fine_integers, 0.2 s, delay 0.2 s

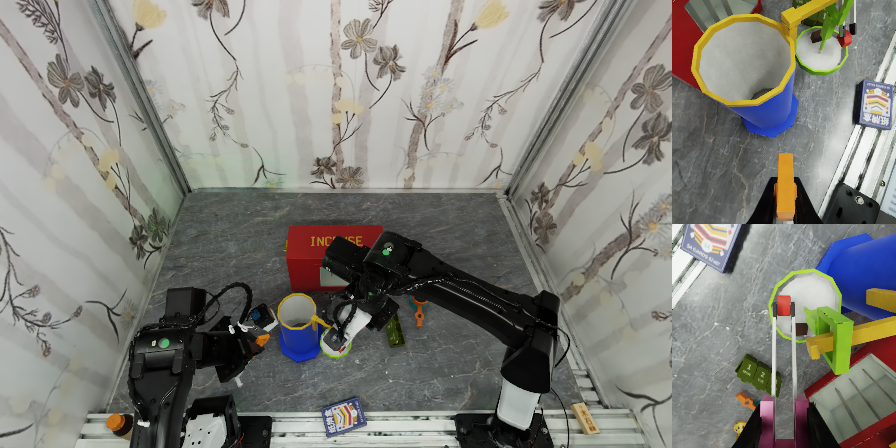R 188 4 193, 4 7 -100, 68 73 8, 29. L 131 228 177, 30 -53 -79, -88 -48 -2, 13. Camera -123 75 891, 63 -2 -77, -1 -100 1
18812,437,19344,11422,29099,1206,2875,13147,22815,17723,23231,-13923,8012,1251

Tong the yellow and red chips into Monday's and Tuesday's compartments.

19351,-2783,19092,14763,28282,2747,2564,13129,22793,17741,23217,-13914,8022,0
